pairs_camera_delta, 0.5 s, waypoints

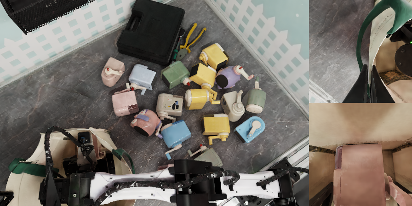R -192 164 773, -15 -29 94, 99 -11 12, 92. L -343 218 584, 31 -6 95, 94 -13 -31, 3. Camera 820, 0 -35 -94

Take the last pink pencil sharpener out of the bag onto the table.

R: position x=+1 y=+1 z=+8 rotation rx=+0.0 ry=+0.8 rz=-0.7 grip=-24 | L: position x=+0 y=+0 z=+1 rotation rx=-0.6 ry=+0.4 rz=+0.0 grip=-3
